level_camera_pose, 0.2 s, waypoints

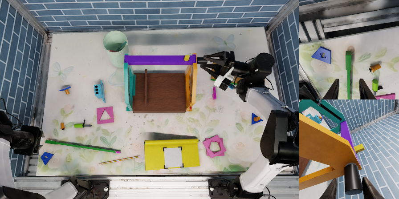R 199 664 324, -97 0 25, 10 -92 39, 39. L -460 776 36, -1 100 1, 14 -1 99, 33. Camera 868, -2 97 26, 100 2 0
R550666331403500525510408539039 L385694259499600501514499599033

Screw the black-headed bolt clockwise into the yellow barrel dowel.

R550665331403500525510408539040 L385694259499600501515499599032
